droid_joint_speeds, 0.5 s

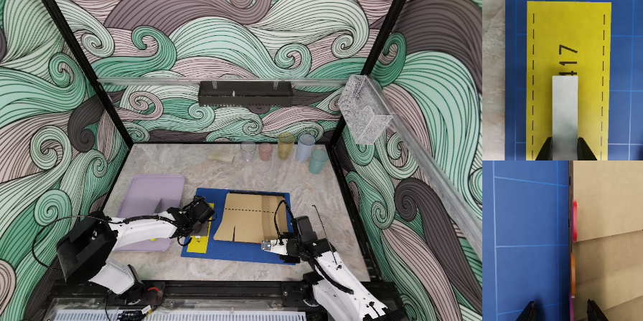R joints 16 47 15 -34 -18 -71, 157 -207 31, 31 40 -86, 95 -5 31, 41. L joints -47 90 44 -27 -17 -44, 237 112 33, 41 -2 -91, -4 -100 0, 18. Camera -127 -68 887, 65 1 -76, 1 -100 0

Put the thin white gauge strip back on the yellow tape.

[0.27, 0.07, 0.00, 0.13, 0.14, 0.25, 0.57, 0.00, 0.00, 0.00, 0.00, 0.00, 0.00, 0.87]
